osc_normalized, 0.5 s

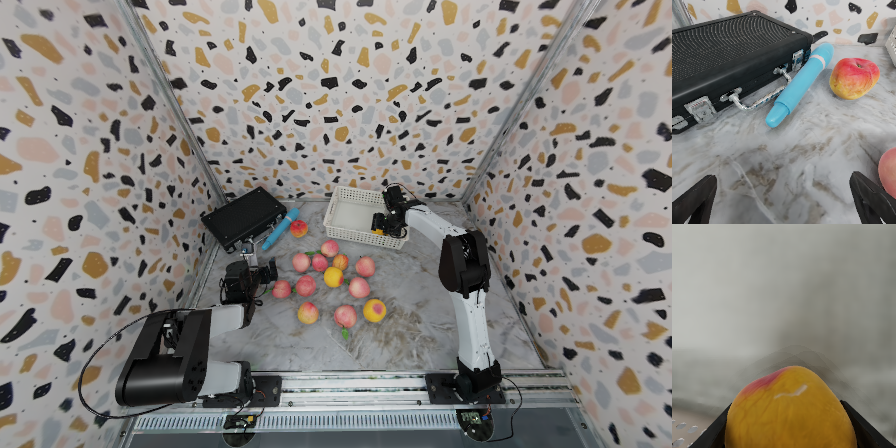R 532 -138 54, 39 14 -91, -14 -97 -21, 70. L 365 316 81, 91 2 -42, 5 -100 5, 94. Camera -57 65 790, 64 -2 -77, -1 -100 2

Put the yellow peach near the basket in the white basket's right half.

[0.017, 0.005, -0.076, 0.000, 0.000, 0.000, -0.08, 0.000, 0.000, 0.000, 0.000, 0.000, 0.000, -1.00]
